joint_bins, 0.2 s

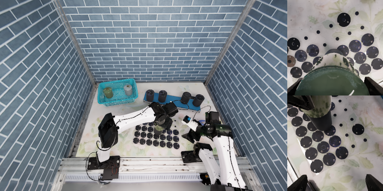R joints -13 33 38 -75 -33 -59, 128 -238 148, 37 47 -80, 79 -62 0, 86. L joints -67 110 100 -64 -10 -31, 192 -78 159, 26 -18 -95, -58 -82 -1, 89. Camera -154 53 883, 63 -3 -78, -6 -100 -1

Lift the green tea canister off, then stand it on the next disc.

128 128 128 128 128 128 246 128 128 127 128 128 128 255
